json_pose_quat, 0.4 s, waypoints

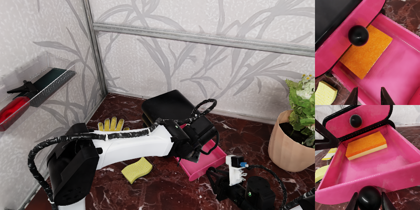R 321 -55 90, 66 71 -26, 62 -71 -33, 31. L 354 53 154, 61 1 -79, -10 -99 -9, 28. Camera -110 29 760, 72 20 -66, 27 -96 0
{"right": {"position": [0.321, -0.055, 0.090], "rotation": [0.336, -0.772, -0.184, -0.507], "gripper": 0.031}, "left": {"position": [0.354, 0.053, 0.154], "rotation": [0.027, -0.944, 0.061, -0.323], "gripper": 0.028}}

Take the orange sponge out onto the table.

{"right": {"rotation": [0.337, -0.772, -0.185, -0.506], "gripper": 0.000}, "left": {"position": [0.401, 0.046, 0.126], "rotation": [0.050, -0.935, 0.029, -0.349], "gripper": 0.010}}
